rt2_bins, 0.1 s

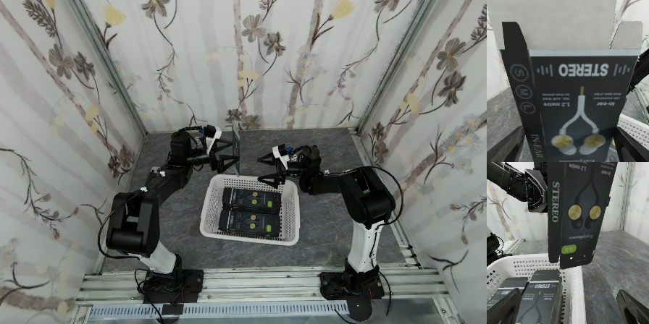R 357 1 179, 0 100 -2, 99 0 -13, 94. L 379 108 257, 32 -94 -11, -92 -34 18, 89. Camera -155 44 883, 61 3 -79, 2 -100 -2

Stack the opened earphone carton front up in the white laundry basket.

0 129 127 129 130 127 129 0 127 123 127 126 126 122 20
